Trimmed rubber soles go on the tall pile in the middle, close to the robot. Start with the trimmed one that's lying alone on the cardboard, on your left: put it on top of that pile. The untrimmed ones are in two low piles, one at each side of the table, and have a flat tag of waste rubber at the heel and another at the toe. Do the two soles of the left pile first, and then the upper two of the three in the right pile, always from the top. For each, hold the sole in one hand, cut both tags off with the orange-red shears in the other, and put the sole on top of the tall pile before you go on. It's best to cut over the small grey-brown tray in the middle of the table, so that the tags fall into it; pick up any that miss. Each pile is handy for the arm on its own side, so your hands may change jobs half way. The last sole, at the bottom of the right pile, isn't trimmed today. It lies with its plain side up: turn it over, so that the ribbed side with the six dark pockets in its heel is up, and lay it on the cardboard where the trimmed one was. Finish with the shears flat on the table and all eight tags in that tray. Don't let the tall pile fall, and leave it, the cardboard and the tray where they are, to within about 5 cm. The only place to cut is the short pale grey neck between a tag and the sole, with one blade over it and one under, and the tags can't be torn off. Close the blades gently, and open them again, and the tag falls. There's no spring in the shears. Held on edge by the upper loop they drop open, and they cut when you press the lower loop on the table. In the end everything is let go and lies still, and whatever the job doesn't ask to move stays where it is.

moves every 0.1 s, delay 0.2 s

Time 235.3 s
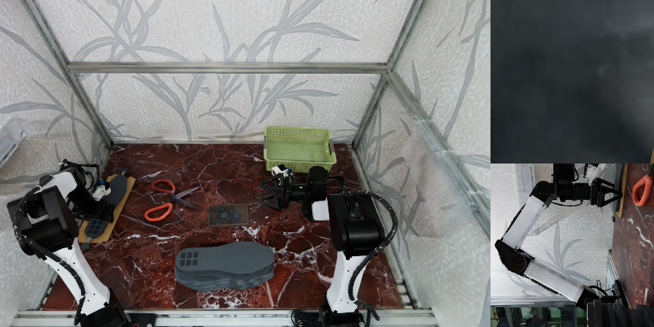C550 R509681372400501498501600498083 L364716364502600498600498491086

L511436495
L510461493
L511484493
L509493496
L507493500
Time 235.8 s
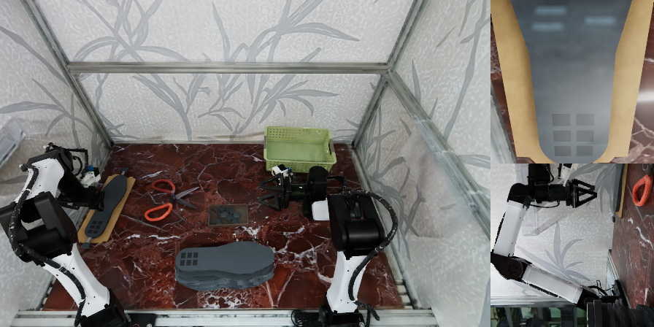C550 R509681372400501498501600498083 L364697363500600500600500493086

L506493502
L505493503
L502493503
L500493503
L499494503
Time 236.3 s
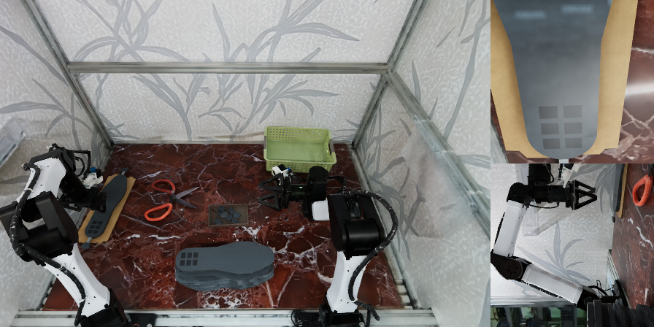C550 R509681372400501498501600498083 L366697363501600498600499491086

L499495502
L500497501
hold
hold
hold
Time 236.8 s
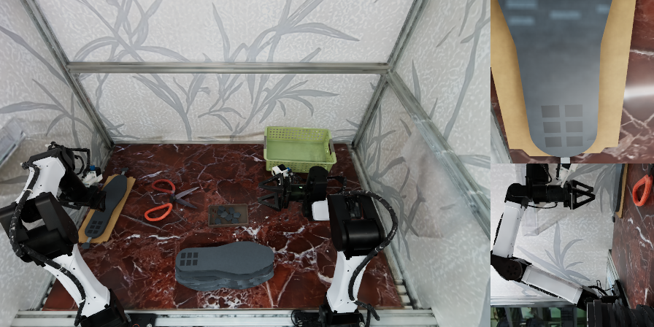C550 R509681372400501498501600498083 L366695363500600500600500491086

hold
hold
hold
hold
hold
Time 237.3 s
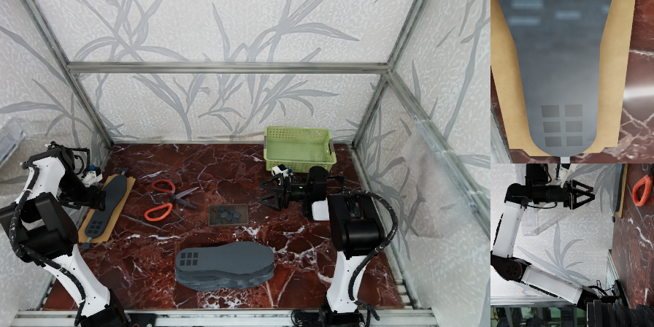C550 R509681372400501498501600498083 L366695363500600500600500491086

hold
hold
hold
hold
hold
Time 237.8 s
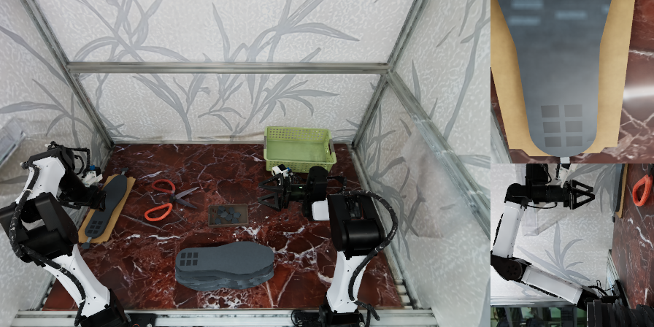C550 R509681372400501498501600498083 L366695363501600500600500491086

hold
hold
hold
hold
hold
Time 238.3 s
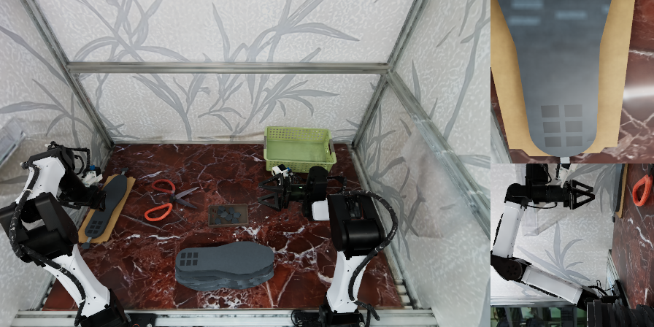C550 R509681372400501498501600498083 L366695363501600500600500491086

done
